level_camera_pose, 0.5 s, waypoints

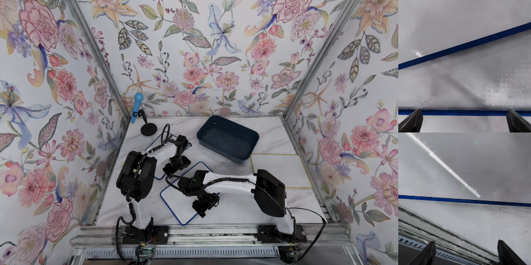R 34 831 222, 15 97 -17, 70 1 71, 67. L -122 854 424, 0 100 -2, 75 1 66, 94. Camera 886, -1 77 64, 100 1 0
R509708306515597483570501571067 L469713356500600498575501566094

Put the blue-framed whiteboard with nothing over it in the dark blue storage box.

R508708307505600495535503594041 L470718357500600501575499566094
